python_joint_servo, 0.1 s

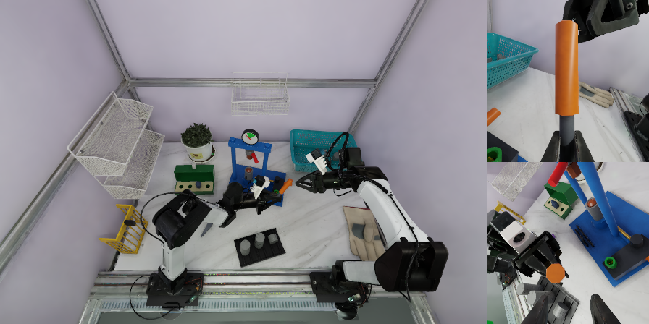R joints 0 77 68 -53 -54 -19, 296 -165 241, 27 81 -52, 64 -56 -52, 39. L joints -40 109 43 64 41 -15, 276 -83 161, 13 -99 -3, -95 -14 28, 11. Camera -117 57 869, 63 -1 -77, -1 -100 0
right.servo_j([0.000, 1.348, 1.195, -0.920, -0.947, -0.326])
right.gripper.move(0.039)
left.servo_j([-0.705, 1.906, 0.756, 1.118, 0.721, -0.256])
left.gripper.move(0.011)

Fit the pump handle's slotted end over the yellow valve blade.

right.servo_j([0.003, 1.349, 1.193, -0.965, -0.986, -0.357])
right.gripper.move(0.040)
left.gripper.move(0.000)
